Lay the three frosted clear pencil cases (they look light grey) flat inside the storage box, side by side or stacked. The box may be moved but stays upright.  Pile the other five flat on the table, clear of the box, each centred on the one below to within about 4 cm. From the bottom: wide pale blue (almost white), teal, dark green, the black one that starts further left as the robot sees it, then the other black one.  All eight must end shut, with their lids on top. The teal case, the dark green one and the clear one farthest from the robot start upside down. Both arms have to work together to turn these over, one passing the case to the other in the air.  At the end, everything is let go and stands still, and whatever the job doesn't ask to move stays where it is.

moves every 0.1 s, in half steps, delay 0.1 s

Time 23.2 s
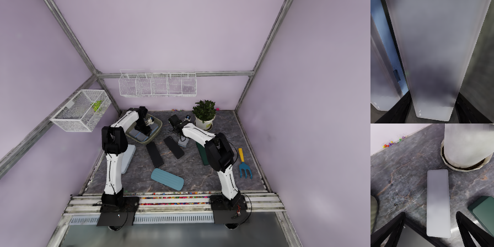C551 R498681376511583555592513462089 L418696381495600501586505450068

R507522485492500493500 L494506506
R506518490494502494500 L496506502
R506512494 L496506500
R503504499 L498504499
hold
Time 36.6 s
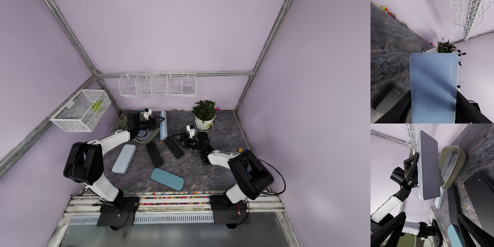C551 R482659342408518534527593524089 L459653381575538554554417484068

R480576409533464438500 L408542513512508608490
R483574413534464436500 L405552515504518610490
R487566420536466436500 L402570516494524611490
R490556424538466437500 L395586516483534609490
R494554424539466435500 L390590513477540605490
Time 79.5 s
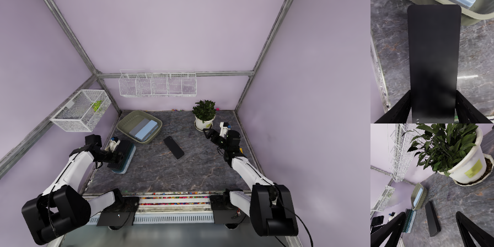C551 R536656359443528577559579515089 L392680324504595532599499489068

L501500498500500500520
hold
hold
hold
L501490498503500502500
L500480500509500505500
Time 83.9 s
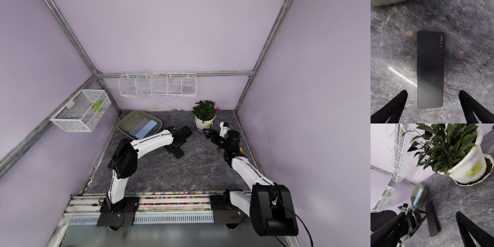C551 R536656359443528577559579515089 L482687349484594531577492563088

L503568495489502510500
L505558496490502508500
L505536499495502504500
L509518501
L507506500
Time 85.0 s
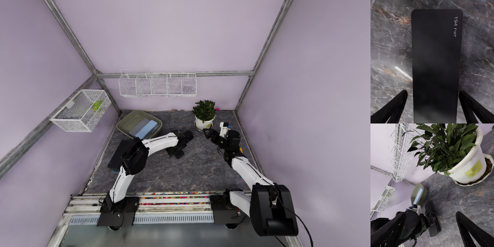C551 R536656359443528577559579515089 L482699348478594525577501563088

hold
hold
hold
hold
L498502499497500501460
L498502499497500501460
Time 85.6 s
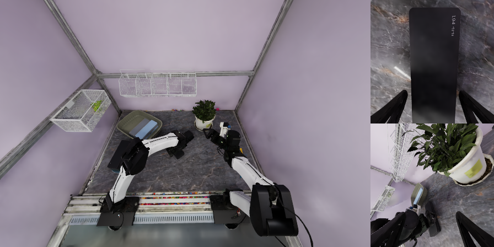C551 R536656359443528577559579515089 L482699348479594526578500563070

L498500499497500501460
L498500499497500501460
L498500496497500501460
L498500496497500501460
L498490496501500498490
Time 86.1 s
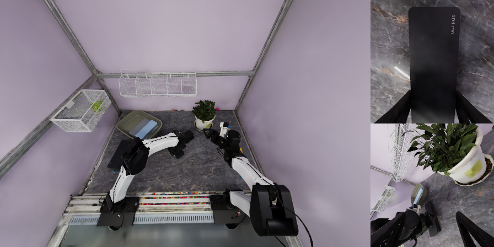C551 R536656359443528577559580515089 L482699348479594526578500563068

L497480498
L497452498507502492490
L495426497510502487490
L471396490518520490490
L450370486524536491490
L419364479527550498490
L406368485530560504490
L384388491531560511490
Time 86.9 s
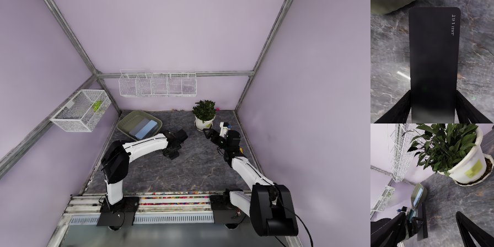C551 R536656359443528577559580515089 L471681341487593534589496545068

L374402492529560518490
L369416489527556521490
L368422486525554520490
L365432484523548521490
L362442480519544519490
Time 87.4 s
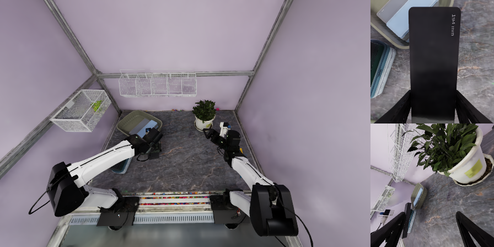C551 R536656359443528577559580515089 L443667335490588546599503516068

L367456476514542515490
L369468473511540513490
L374480469505538510490
L380490470500536507490
L391502472495536501490
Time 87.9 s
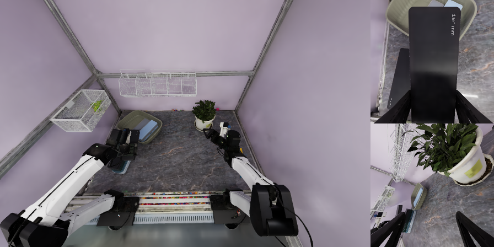C551 R536656359443528577559580515089 L411662329489586549599510505068

L401512475489536496490
L424528480486534492490
L444538488485532486490
L477536503489528487490
L499532513494522487490
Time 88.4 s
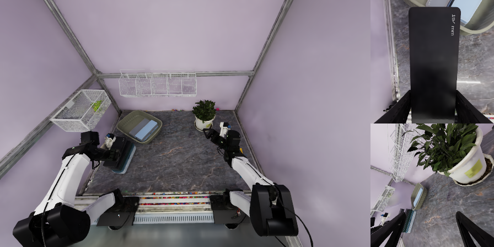C551 R536656359443528577559580515089 L391671322498595532600504496068

L509516520502516492490
L509506520506510494490
L507502511505506496490
L508500507505506496490
L507500504504504498490
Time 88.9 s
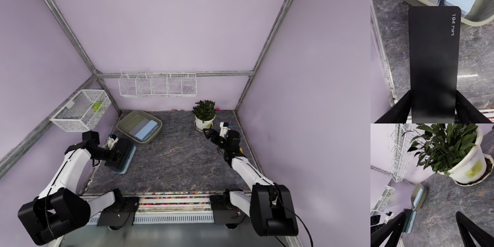C551 R536656359443528577559580515089 L391674324502595530600500491068

L508500502504504498490
L506500501
L506500501
L506500501
L506500501
L504500500
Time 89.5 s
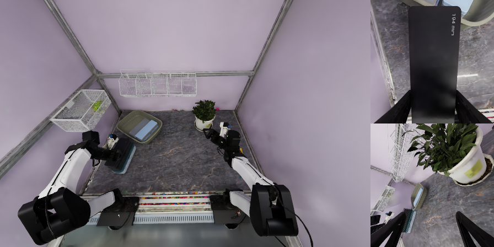C551 R536656359443528577559580515089 L392674324504595530599500489068

hold
hold
hold
hold
hold
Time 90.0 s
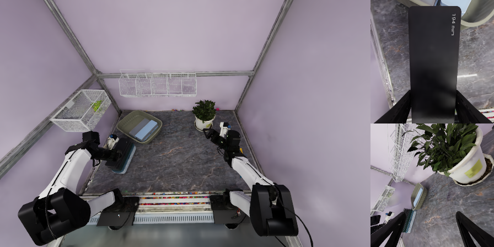C551 R536656359443528577559580515089 L392674324505595531599499488068

hold
hold
L497498501500498500522
L497498501500498500522
L497498501500498500520
hold
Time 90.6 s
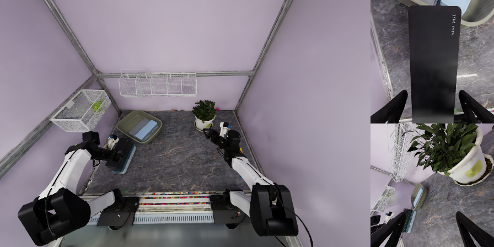C551 R536656359443528577559580515089 L392674324505595531599499489088

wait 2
L498488503505500503500
L498478503510500503500
L498452503520500510500
L499430506528500512500
L511400504533500515500
L522382506536500517500
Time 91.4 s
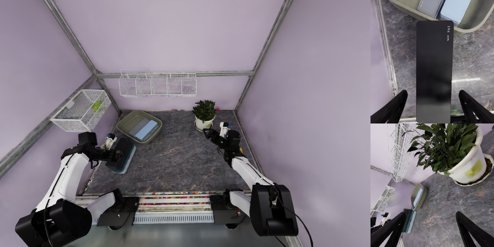C551 R536656359443528577559580515089 L392666323500591542599505489088

L533372503531500514500
L539376498523498512500
L524410496512494507500
L509444493502492504500
L497476493497490501500
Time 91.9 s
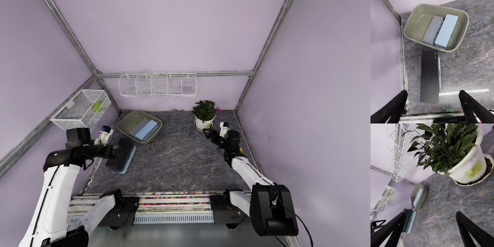C551 R536656359443528577559580515089 L400644324496582557598513487088

L492490498496492502500
L492492502501494503500
L492492505502496504500
L493490508502496504500
L493492508
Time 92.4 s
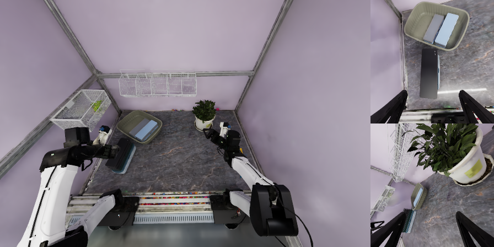C551 R536656359443528577559580515089 L399644322495583555599513490088

L493490508
L496490507
L497494505
L500496504
L500496504
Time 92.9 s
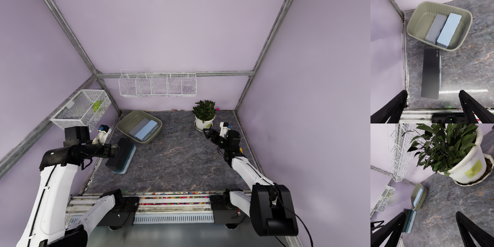C551 R536656359443528577559580515089 L398643323493583555599514491088

L500496504
L500496504
L500498504
hold
hold
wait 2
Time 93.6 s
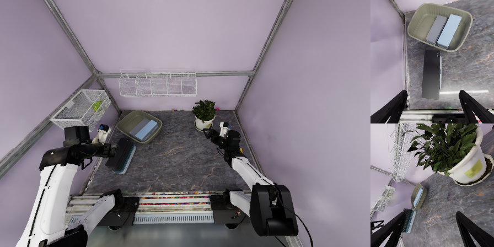C551 R536656359443528577559580515089 L398642323493583556599514492088

hold
hold
hold
hold
hold
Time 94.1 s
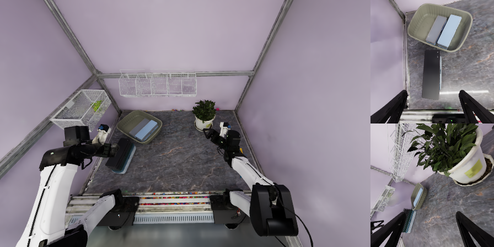C551 R536656359443528577559580515089 L398642323493582556599514492088

hold
hold
hold
hold
hold
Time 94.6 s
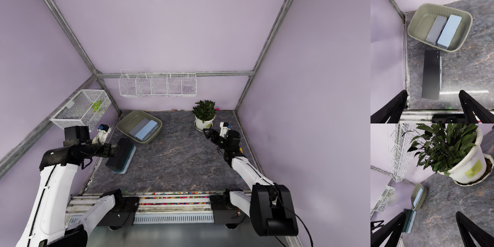C551 R536656359443528577559580515089 L398642323493582556599514492088

hold
hold
hold
hold
hold
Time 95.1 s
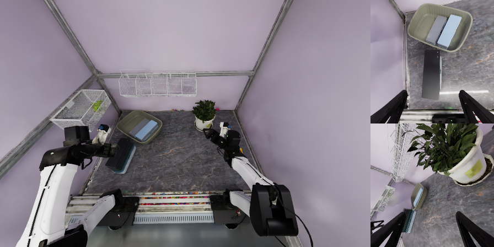C551 R536656359443528577559580515089 L398642323493582556599514492088

done
